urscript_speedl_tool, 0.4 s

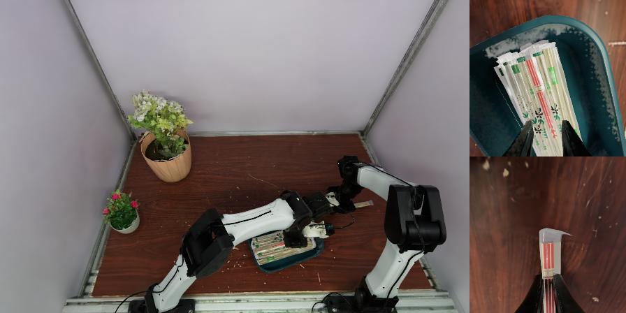R 365 874 434, -12 99 -4, -18 1 98, 9. L 189 812 301, 16 99 5, -2 5 -100, 28. Camera 896, -1 78 62, 100 1 0

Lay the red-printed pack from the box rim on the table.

speedl(in_tool([0.001, 0.000, 0.000, 0.00, 0.00, -0.01]), a=5) # right
rq_move(255) # right
speedl(in_tool([0.022, -0.002, 0.017, -0.01, -0.02, -0.23]), a=5) # left
rq_move(174) # left
